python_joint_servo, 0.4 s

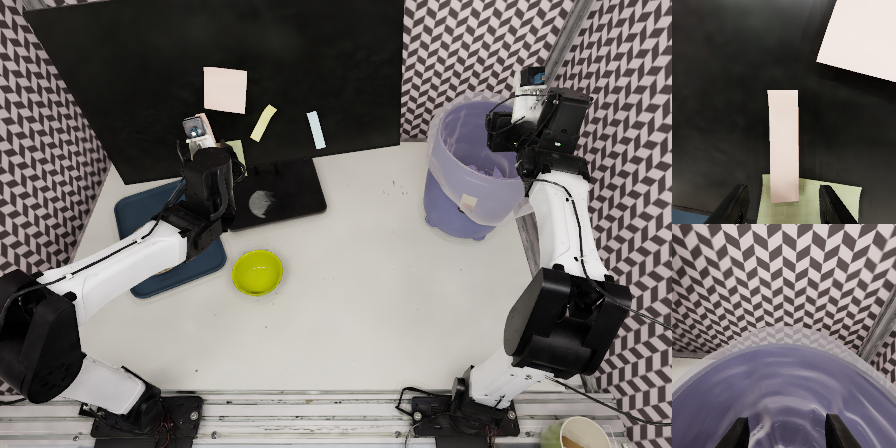R joints -15 93 85 -15 -18 -7, 494 -382 317, 92 6 -39, 7 -100 0, 45. L joints -29 88 60 14 -44 -14, 447 193 276, 95 27 -18, 29 -96 7, 45. Camera -114 -46 861, 55 -1 -84, 0 -100 1
right.servo_j([-0.265, 1.618, 1.480, -0.270, -0.314, -0.125])
right.gripper.move(0.045)
left.servo_j([-0.513, 1.533, 1.050, 0.245, -0.768, -0.237])
left.gripper.move(0.045)

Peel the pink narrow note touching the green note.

left.servo_j([-0.489, 1.598, 1.102, 0.247, -0.774, -0.236])
